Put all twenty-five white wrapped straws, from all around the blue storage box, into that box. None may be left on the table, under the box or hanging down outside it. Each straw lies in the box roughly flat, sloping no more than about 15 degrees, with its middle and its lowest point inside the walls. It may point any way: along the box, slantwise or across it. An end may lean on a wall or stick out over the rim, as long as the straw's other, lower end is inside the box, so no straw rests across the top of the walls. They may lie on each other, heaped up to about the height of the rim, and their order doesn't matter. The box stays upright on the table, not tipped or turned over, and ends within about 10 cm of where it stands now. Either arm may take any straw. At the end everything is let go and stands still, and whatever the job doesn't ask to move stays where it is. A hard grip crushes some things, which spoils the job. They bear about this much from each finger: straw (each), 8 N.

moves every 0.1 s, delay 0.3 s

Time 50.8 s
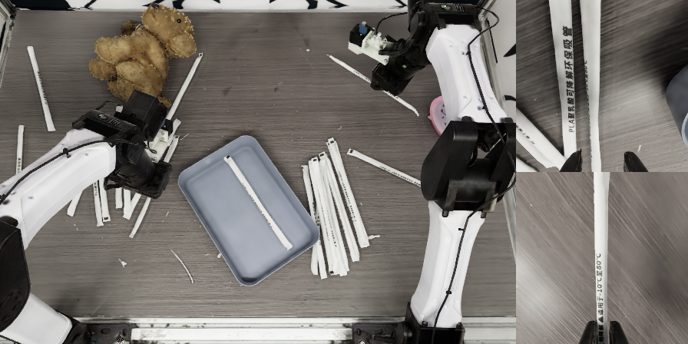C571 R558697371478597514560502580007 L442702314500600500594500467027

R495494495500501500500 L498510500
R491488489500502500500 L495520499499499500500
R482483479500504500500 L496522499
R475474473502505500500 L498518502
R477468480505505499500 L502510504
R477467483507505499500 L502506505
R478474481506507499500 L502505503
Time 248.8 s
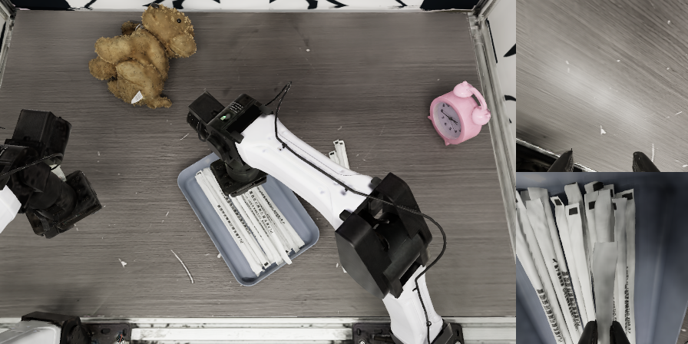C571 R488697313503600496586500550008 L417683295500600498584501555040

R494520504502497501500
R496512503501498501520
R496507503502498501520
R505494498501500500512
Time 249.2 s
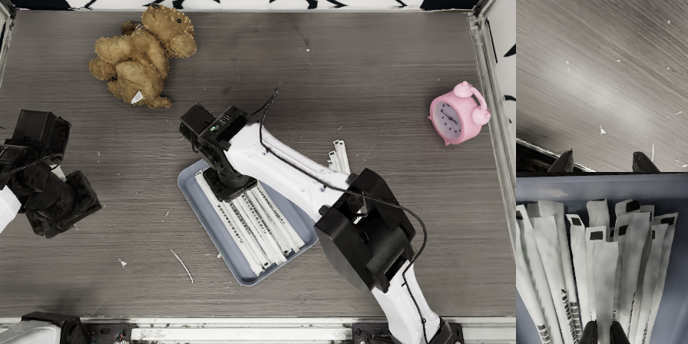C571 R485704314502600497584500554008 L417683295500600498584501555040

R514483493500503500500
R530467484501506500500
R542449479502510502500
R543444480503510503500
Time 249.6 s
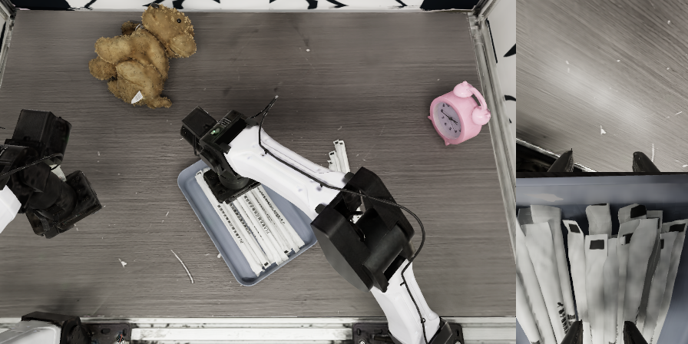C571 R486707313503600496584500554027 L417683295500600498584501555040

R540450485504511503500
R538464484502510501500
R530479485500507499500
R531482485500507499500
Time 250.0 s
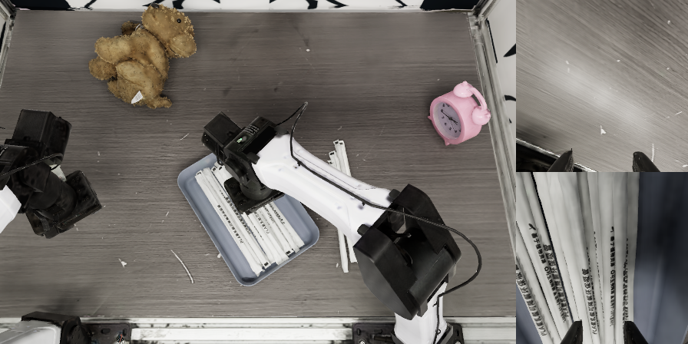C571 R496696306501600497588500548027 L417683295500600498584501555040

R533480485501507500500
R540477482501508501500
R531478486502507501500
R531483485502507501500
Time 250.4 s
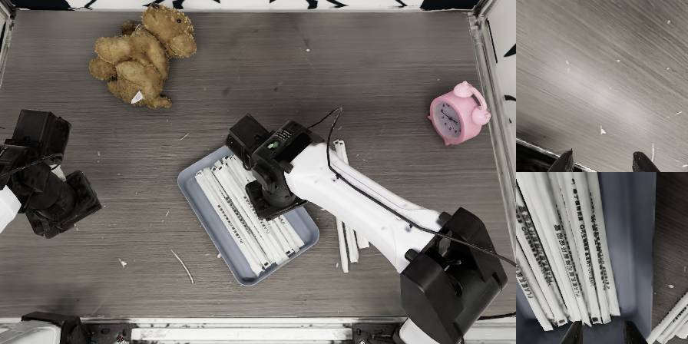C571 R507690300502600497591500541027 L417683295500600498584501555040

R534490483501507500500
R541493479500508500500
R531491486501506501500
R527500487502506501500
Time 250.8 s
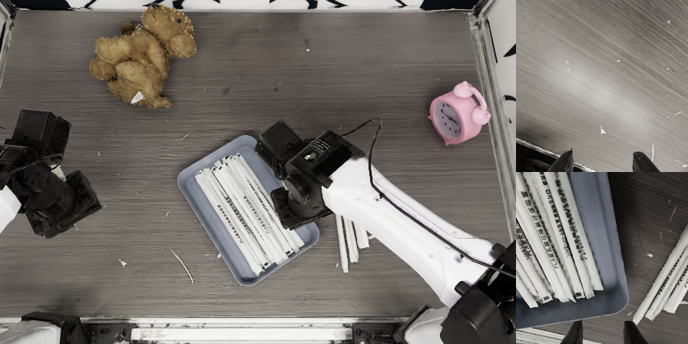C571 R516686296501600497594500535027 L417683295500600498584501555040

R526512487502506501500
R530520485501507500500
R521513493503506502500
R509512501505505503500
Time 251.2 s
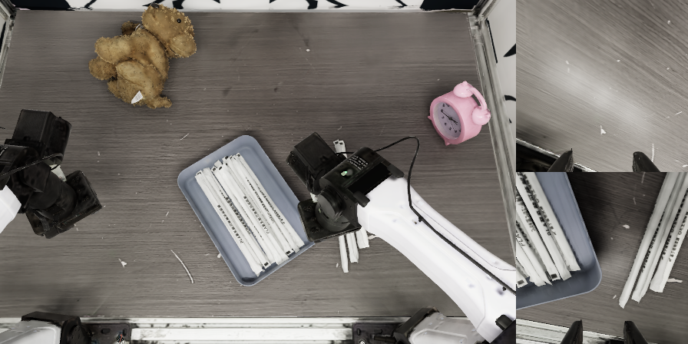C571 R528688289502600496596499528027 L417683295500600498584501555040

R502513505505503503500
R501515505504503503500
R500513506504503502500
R499510506504503502500
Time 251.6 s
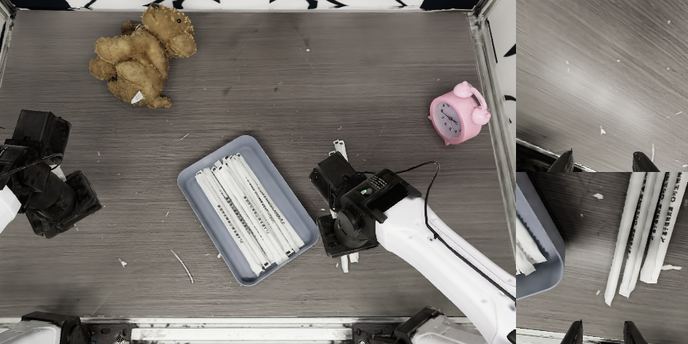C571 R534694285502600495597499523028 L417683295500600498584501555040

R499509506503503502500
R500508505503503502500
R501508504502503501500
R501508503502502501500
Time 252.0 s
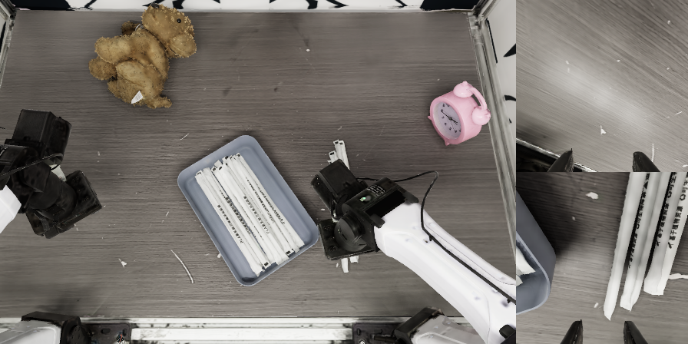C571 R535699285501600496598499520028 L417683295500600498584501555040

R501507504502502501500
R500505504
R500502504
R500500504
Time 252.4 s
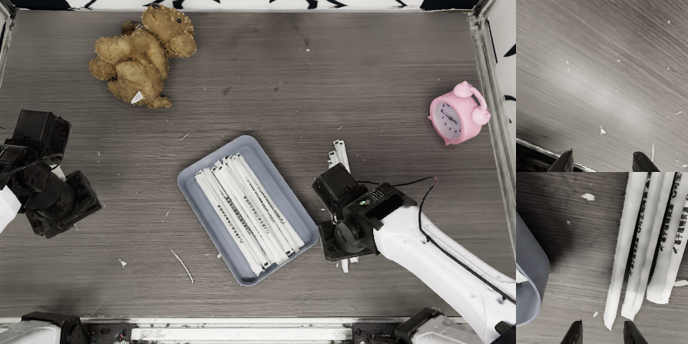C571 R535702285501600497598500519028 L417683295500600498584501555040

R500500503
R501500502
R501500502
hold
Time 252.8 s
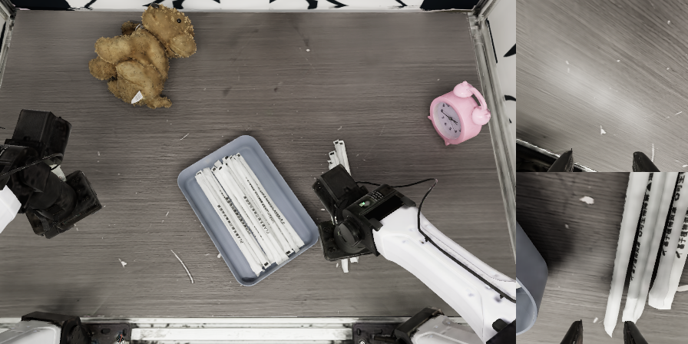C571 R535703285500600498598500519028 L417683295500600498584501555040

hold
hold
hold
R501502500500502500500
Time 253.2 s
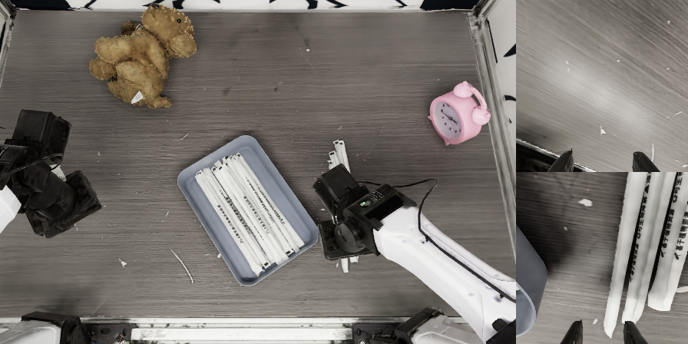C571 R535703286500600498598500517028 L417683295500600498584501555040

R503504499500504500500
R503507499500506500500
R502509499500507500500
R500509501500508500500
R499507502500506500500
R499506502501504500500
R499505501
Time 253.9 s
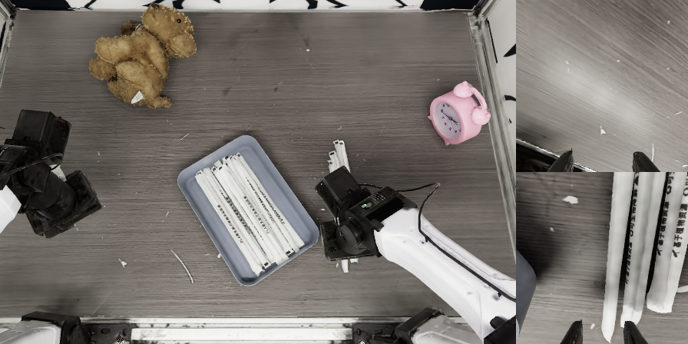C571 R536705285500600498599500512028 L417683295500600498584501555040

R499505500
R499505501
R499504502
R498504503
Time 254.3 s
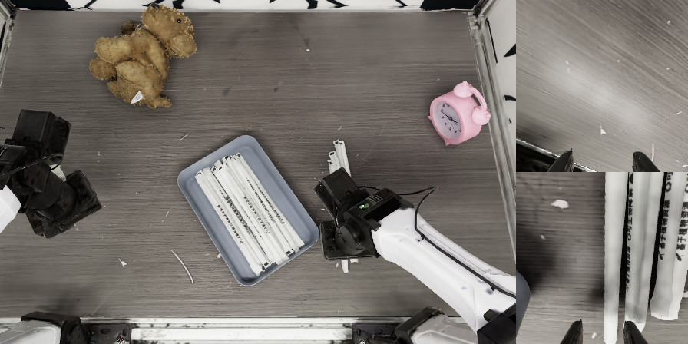C571 R536707285500600498600500508028 L417683295500600498584501555040

R498504502
R499503501
R499503501
R500503500
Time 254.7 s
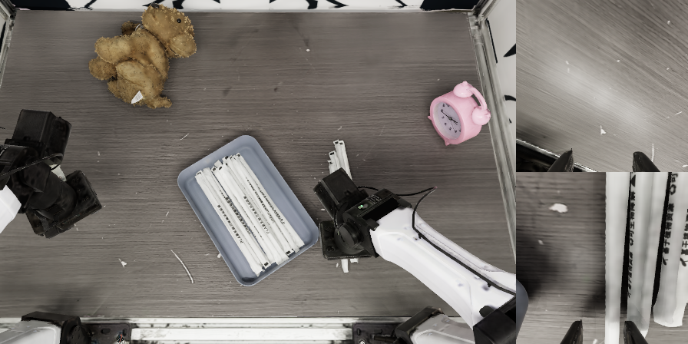C571 R536708286500600498600500507028 L417683295500600498584501555040

R500504500
R500504500
R500504500
R500504500
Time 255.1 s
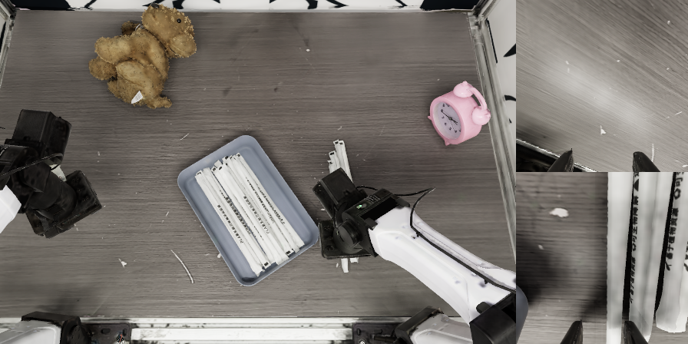C571 R536709286500600499600500507028 L417683295500600498584501555040

R500503499
R500503500
hold
hold
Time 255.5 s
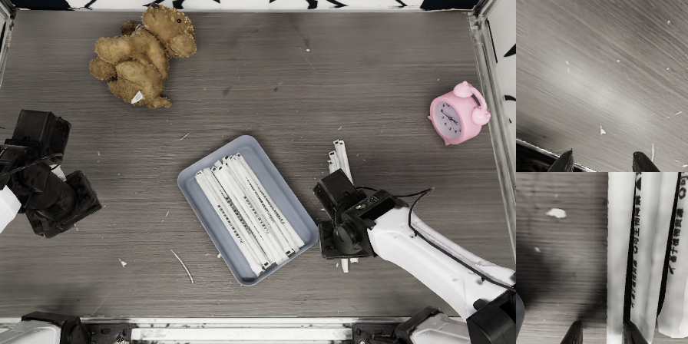C571 R536710286500600499600500507028 L417683295500600498584501555040

hold
hold
R500501499499500500481
R501501499500500500481
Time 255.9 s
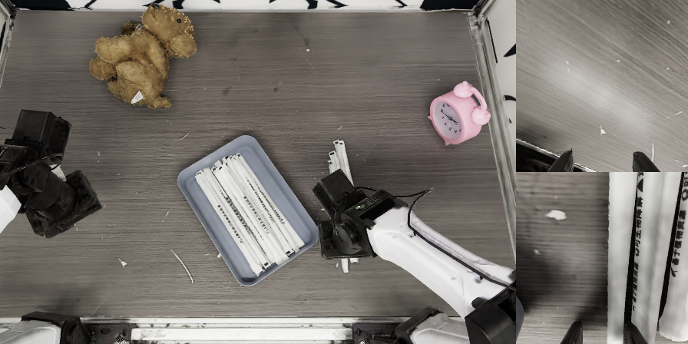C571 R535710286500600499600500507028 L417683295500600498584501555040

R500500500500500500491
hold
hold
hold
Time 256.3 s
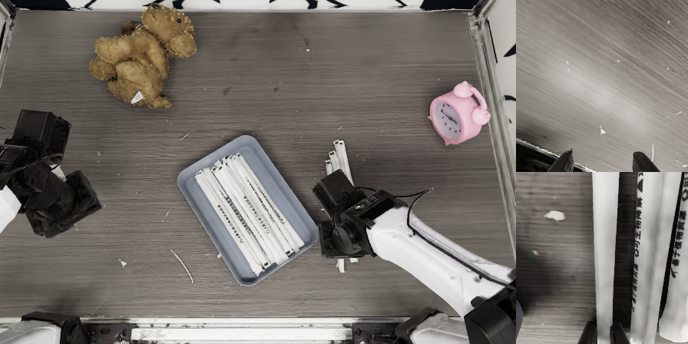C571 R536710286500600499600500507008 L417683295500600498584501555040

R499495499
R498490499
R495481499
R491472499
R484461501
R481456501
R488466499
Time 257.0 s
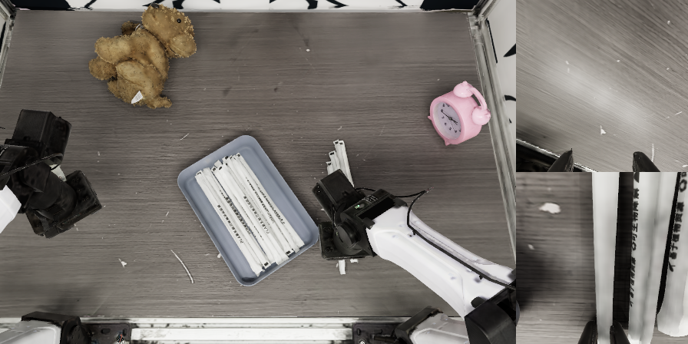C571 R536709285501600497600499507008 L417683295500600498584501555040

R495479497
R501489496
R501491497
R499491500
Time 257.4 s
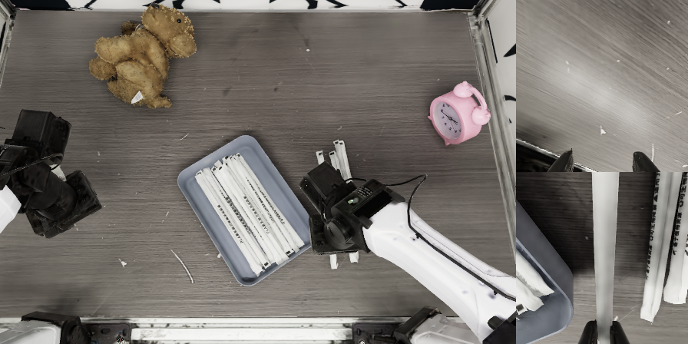C571 R530699287500600499600500507008 L417683295500600498584501555040

R498491501
R497492502
R497493503
R498497502
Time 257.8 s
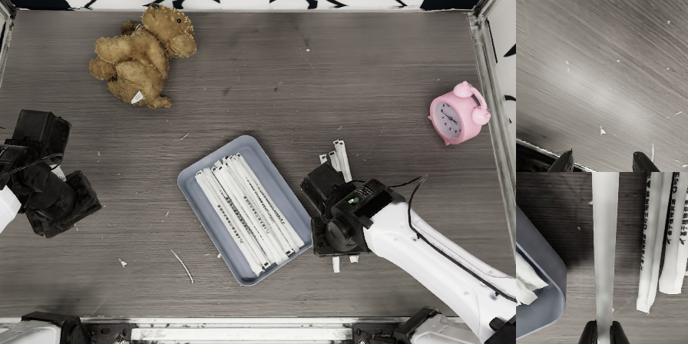C571 R531699285501600497600499506008 L417683295500600498584501555040

hold
hold
hold
R494494500500497500500
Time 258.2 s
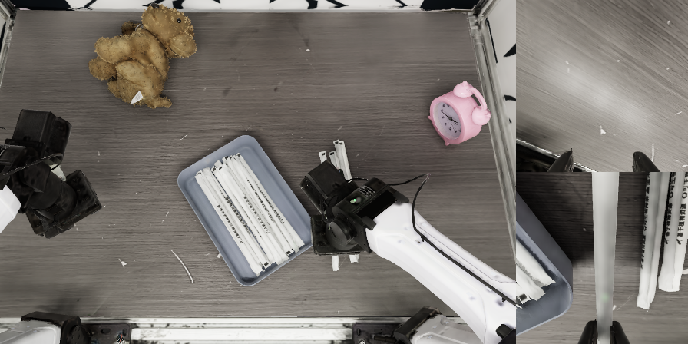C571 R530697286500600499600500506008 L417683295500600498584501555040

R489488500500493500500
R477483501500488500500
R469482501499485499500
R464488499498482498500
R463493499497481497500
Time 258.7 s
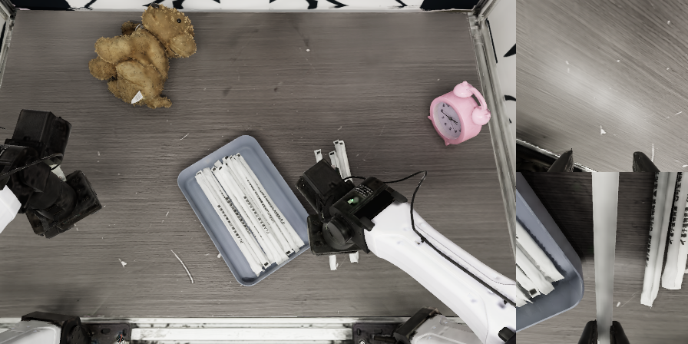C571 R528694286499600500599501510008 L417683295500600498584501555040

R468497498497483497500
R467505499497482497500
R465511499498482497500
R467515499498482497500
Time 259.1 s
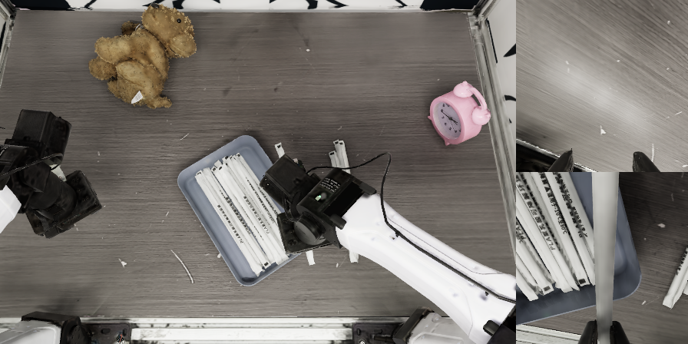C571 R514688287498600501596502527008 L417683295500600498584501555040

R471525500499483498500
R475534503499484499500
R480533504500487499500
R484536504500491500500
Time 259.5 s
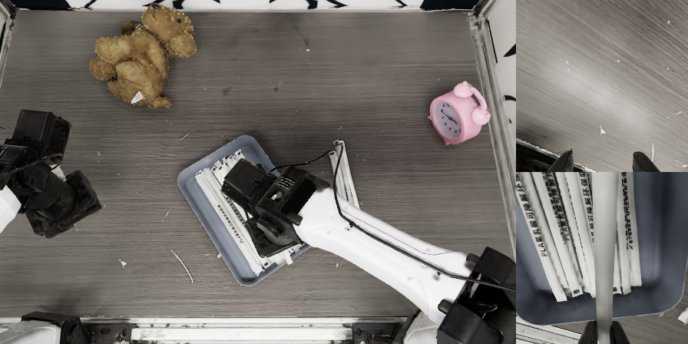C571 R502690287500600499589500545008 L417683295500600498584501555040

R488536504501495501500
R493532503501497501500
R498529501
R499522500500498499520
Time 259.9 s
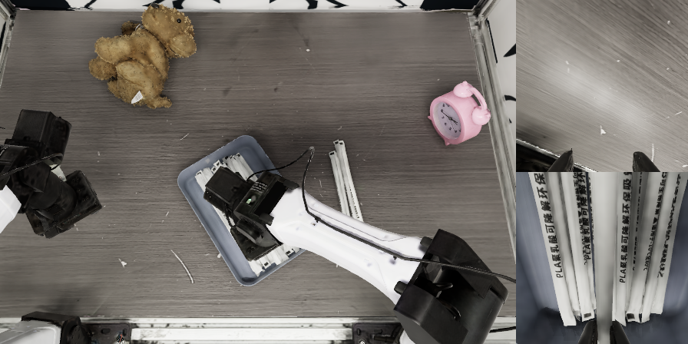C571 R497698287501600498585500553008 L417683295500600498584501555040

R500518500500498499520
R505508502500499497511
R510500505500501496500
R520493513500504494500
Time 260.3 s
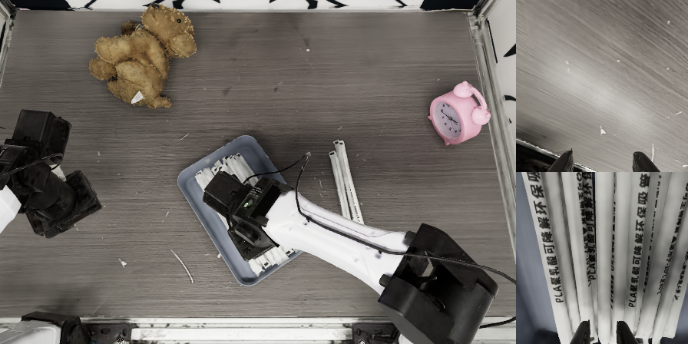C571 R496703288499600499584501553022 L417683295500600498584501555040

R527486521501506494500
R526486522502506495500
R530487524502506495500
R531487525502505494500
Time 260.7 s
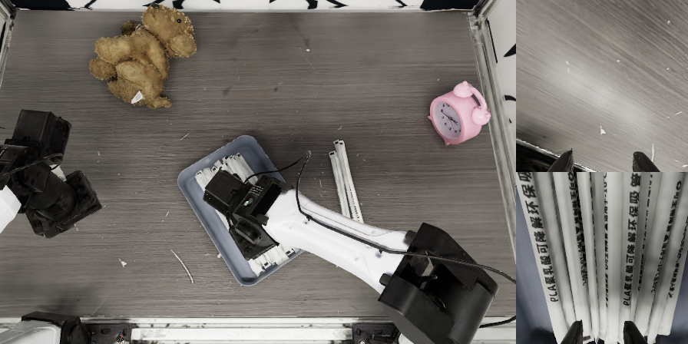C571 R498702289501600499586499552027 L417683295500600498584501555040

R534487529502505494500
R527490522502504495500
R528493521502503495500
R530494522502504495500
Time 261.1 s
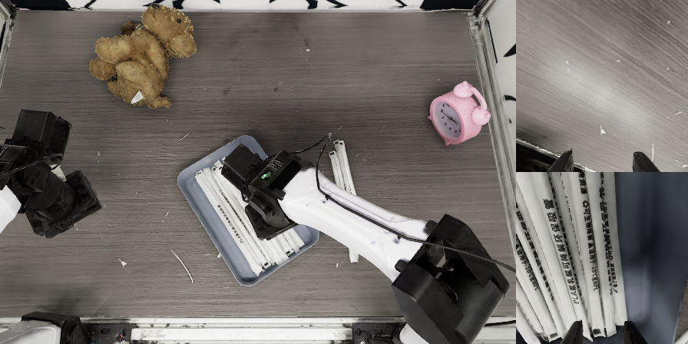C571 R506698297506600501590494544027 L417683295500600498584501555040

R534492528502505495500
R527493524502504496500
R528496524502503495500
R530500524501504494500
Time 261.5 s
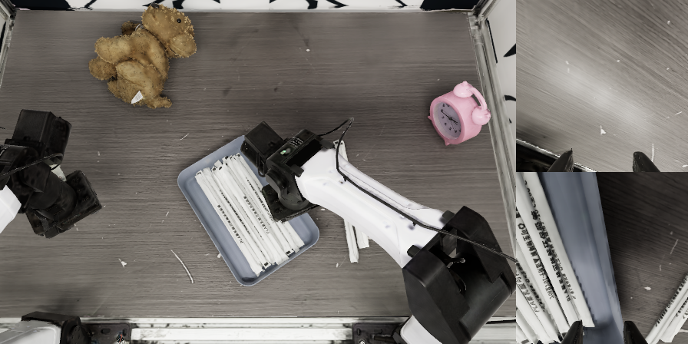C571 R514696305510599502592490537027 L417683295500600498584501555040

R534501528500505493500
R528503522500504494500
R529509522499504493500
R531512521498504492500
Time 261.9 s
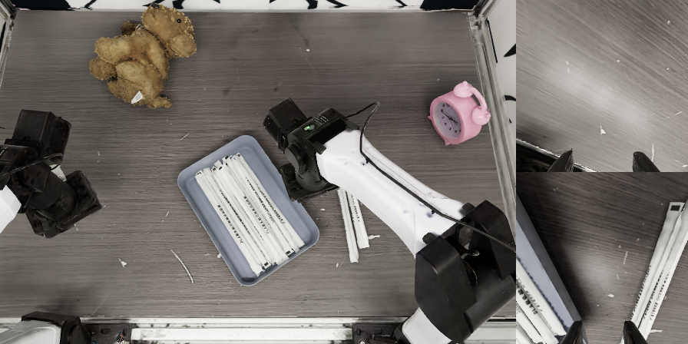C571 R523693313512599504595487530027 L417683295500600498584501555040

R532512525498504492500
R529511522498504493500
R524514517498503494500
R519517513498501495500
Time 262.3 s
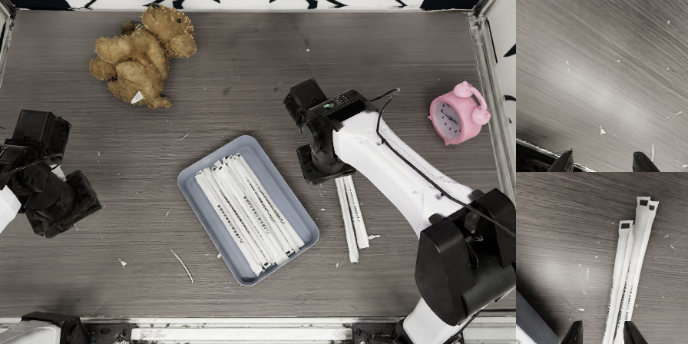C571 R532693322518598505596482522027 L417683295500600498584501555040

R517519511498501495500
R515518512499501496500
R513516512499501497500
R511515511
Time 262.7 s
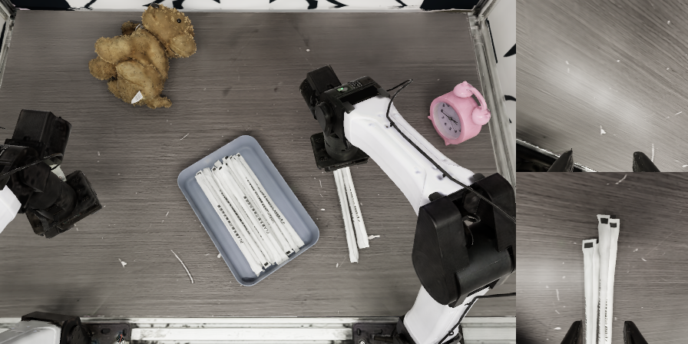C571 R538695326521598503596479518027 L417683295500600498584501555040

R509514511500500497500
R509514510500500497500
R509514510
R509514510499501498500
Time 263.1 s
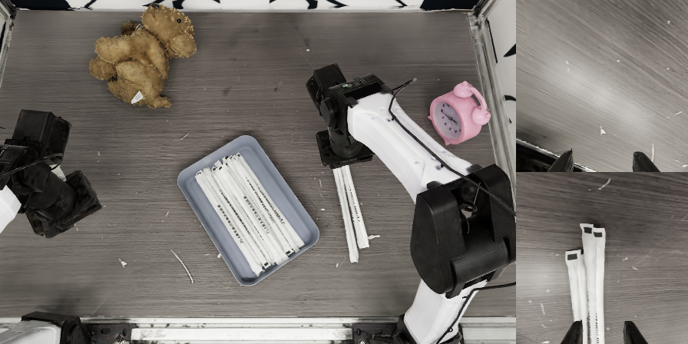C571 R541697328523597502596477516027 L417683295500600498584501555040

R508512508
R506510506
R504509504
R504509504
